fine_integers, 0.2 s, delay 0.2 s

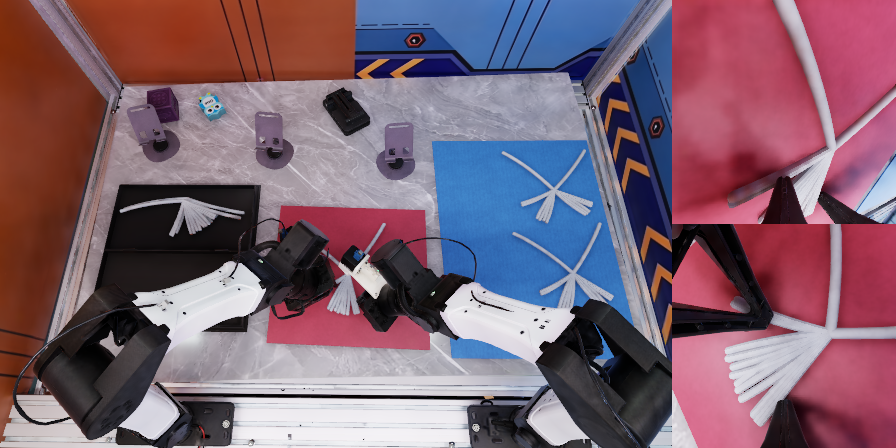R 218 -25 19, 15 52 -84, 77 -60 -24, 0. L 246 45 22, 16 -41 -90, 36 -82 44, 0. Camera 18 4 863, 40 3 -92, 1 -100 -2
21843,-2534,1940,-24251,-10868,-5036,0,24590,4455,2243,26309,5433,985,0

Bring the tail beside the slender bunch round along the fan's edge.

23335,-4026,4779,-24249,-10733,-4987,0,24305,4734,1976,26508,5542,842,0
